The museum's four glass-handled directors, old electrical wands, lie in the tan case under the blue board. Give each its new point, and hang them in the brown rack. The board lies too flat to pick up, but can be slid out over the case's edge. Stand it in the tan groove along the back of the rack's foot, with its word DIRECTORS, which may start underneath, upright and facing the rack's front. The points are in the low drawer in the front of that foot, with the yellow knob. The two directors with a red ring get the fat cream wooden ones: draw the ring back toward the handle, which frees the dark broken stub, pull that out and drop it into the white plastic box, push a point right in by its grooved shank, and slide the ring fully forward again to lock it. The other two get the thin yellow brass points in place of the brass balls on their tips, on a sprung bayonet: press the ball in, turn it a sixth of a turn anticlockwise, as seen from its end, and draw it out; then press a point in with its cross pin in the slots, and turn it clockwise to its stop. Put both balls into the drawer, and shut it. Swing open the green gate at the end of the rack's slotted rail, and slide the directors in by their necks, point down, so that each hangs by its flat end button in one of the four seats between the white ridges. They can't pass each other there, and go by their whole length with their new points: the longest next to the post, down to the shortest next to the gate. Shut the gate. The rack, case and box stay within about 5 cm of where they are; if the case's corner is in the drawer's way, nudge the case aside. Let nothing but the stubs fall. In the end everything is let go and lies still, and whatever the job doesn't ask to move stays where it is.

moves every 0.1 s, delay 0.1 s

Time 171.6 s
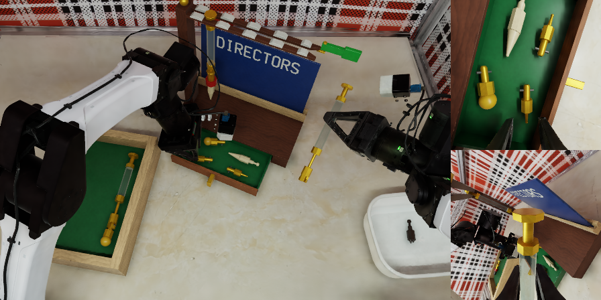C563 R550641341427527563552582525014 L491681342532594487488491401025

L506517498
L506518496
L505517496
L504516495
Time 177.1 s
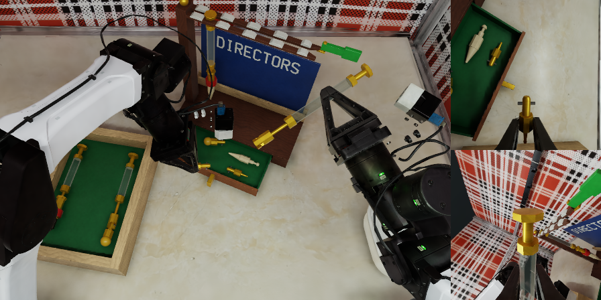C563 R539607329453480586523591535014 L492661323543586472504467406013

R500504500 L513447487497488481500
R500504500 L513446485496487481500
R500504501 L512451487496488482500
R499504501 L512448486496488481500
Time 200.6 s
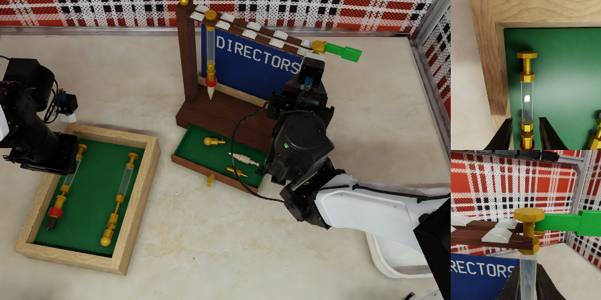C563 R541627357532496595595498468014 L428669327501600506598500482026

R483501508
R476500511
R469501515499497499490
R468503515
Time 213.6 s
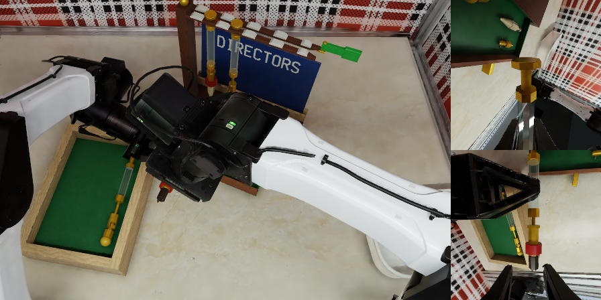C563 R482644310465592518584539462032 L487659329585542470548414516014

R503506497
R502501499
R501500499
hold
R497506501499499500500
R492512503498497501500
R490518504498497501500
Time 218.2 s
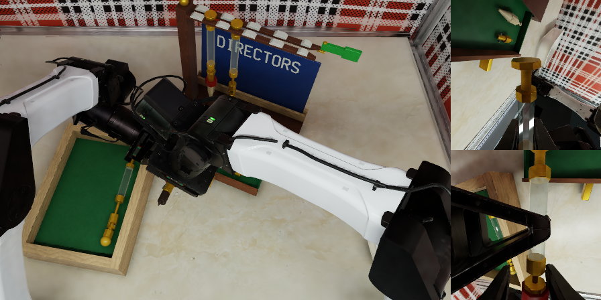C563 R480657317465593513585537463036 L488659327585542467549414517014

R498492485 L498501505
R497489480 L498501503
R498487481 L499501502
R500486481
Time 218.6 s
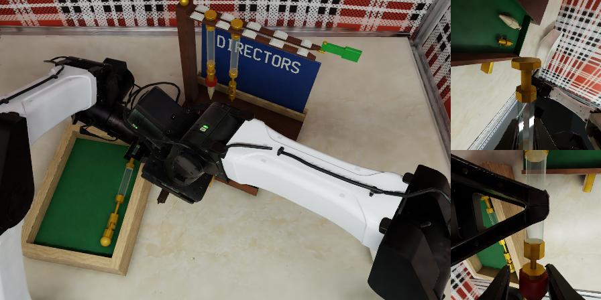C563 R478657313466593513586536464036 L487659328585542469548414516014

R501485485
R502484486
R503484487
R503484486
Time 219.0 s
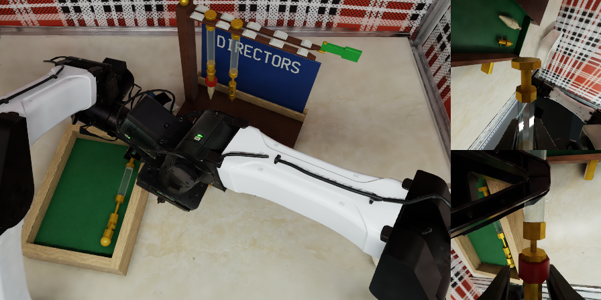C563 R477656310467594513586535463036 L487659328585542469548414516014

R502484485
R502485485
R503486487
R504487489
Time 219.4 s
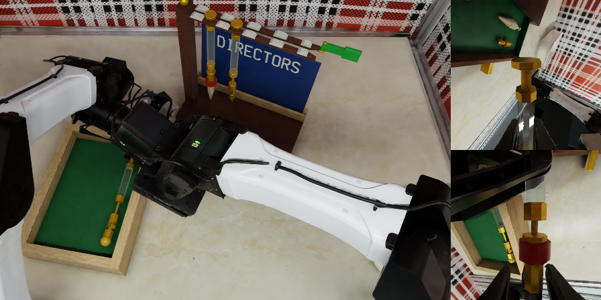C563 R476655307467593513586536464036 L487659329585542469548414516014

R505487492
R505488494
R505488494
R505488494
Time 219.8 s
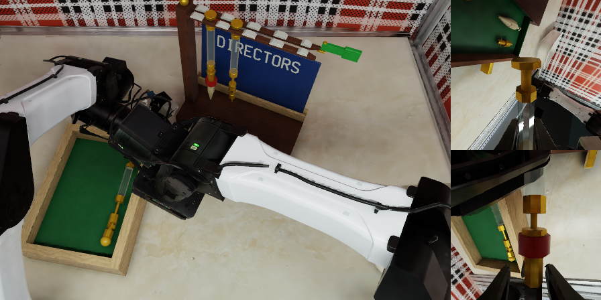C563 R476655306467594513586535463036 L487659329585542469548414516014

R505488494
R504490494
R502494496
R501500498
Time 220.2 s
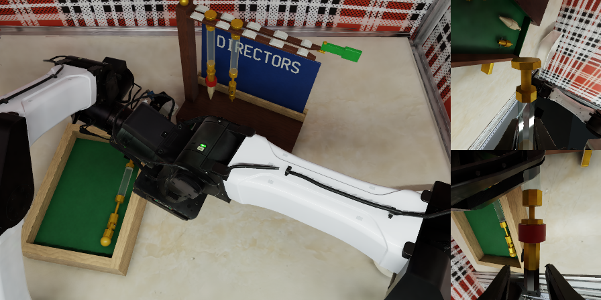C563 R477651305466593514585537463036 L487659329585542469549414516014

R501503500
R500503500
R500502500
R500502501
R500502501
R499502501
R500502501
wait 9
R499501500500500500495
R499501500500499500495
R499501500500500500495
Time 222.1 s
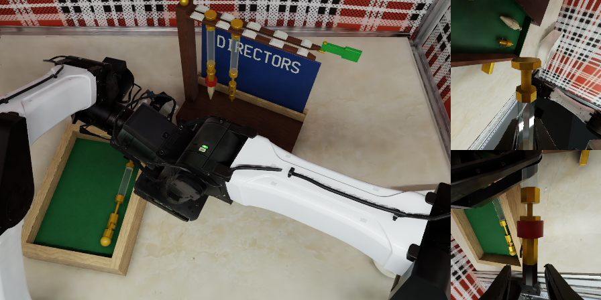C563 R478651305466593514585537463032 L487659329585543469549414516014

R499501500500500500495
R499501500500499500495
R500501500500500500495
R500501500500500500495
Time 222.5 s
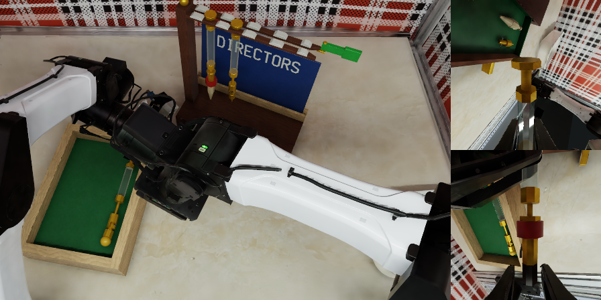C563 R478651305466593513585537463026 L487659329585543469549414516014

R499500500500500501495
R499499500500500501495
R499499500500500501495
R499499500500500501495
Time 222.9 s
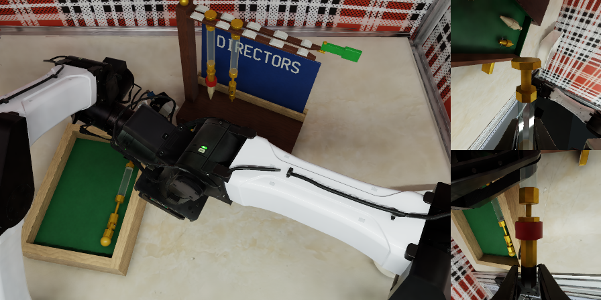C563 R478652305466593513585537463018 L487659329585543469549414516014

R500499500500500500495
R500499500500500500495
R499498500500499501495
R499498500500500501495
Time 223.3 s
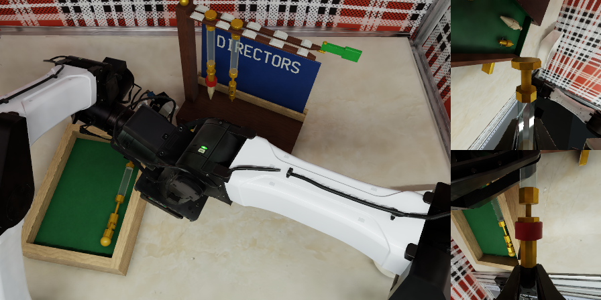C563 R478652305466593513585537463014 L487659329585543469549414516014

R499498500500500501495
R499498497501498501508
R499498495
R498497493499499501500
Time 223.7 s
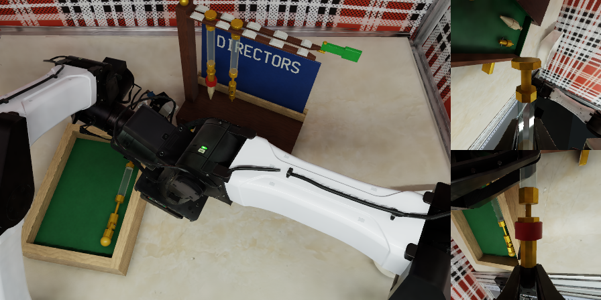C563 R478652305466593513585537463014 L487659329585543469549414516014

R498495492497501501500
R498494489499502500500 L501498500
R497493487501502499500 L501498500
R496492485502499500500 L501498500
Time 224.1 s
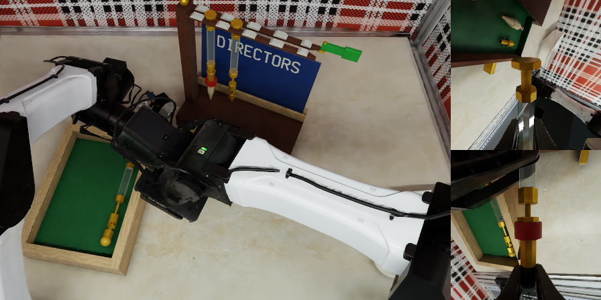C563 R477652305467593515585536461014 L487660328585543468549415516014

R496491483501496501500 L501498500
R496490480499497501500 L501498501
R495489478498498502500 L501498501
R495489477497498502500 L501498501
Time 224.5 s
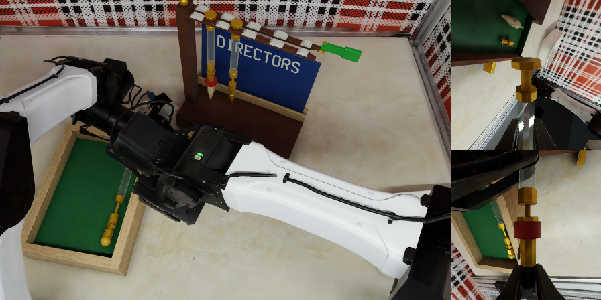C563 R477652304468593518585536461014 L487659328584543468549414516014

R494488475497497502500 L501498501
R493487472496497503500 L500498502
R493486470495496503500 L500499502
R492485468495496503500 L501499501
